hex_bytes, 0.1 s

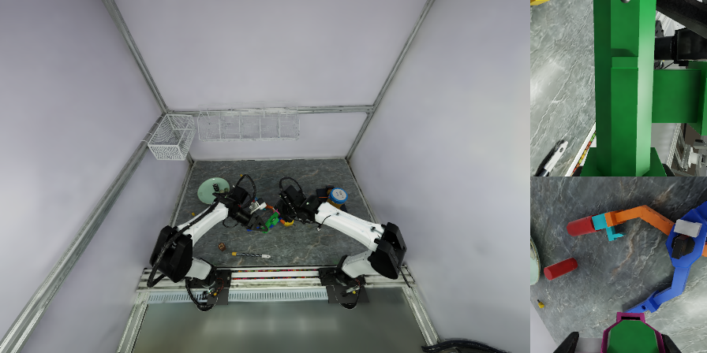R 54 727 369, -41 83 38, 63 56 -53, 47. L -19 736 280, 79 53 -30, 42 -83 -37, 39. Camera 889, -1 78 62, 100 1 0

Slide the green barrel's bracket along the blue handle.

7EE8048008088197FDF788047FE7FF800800800FFF
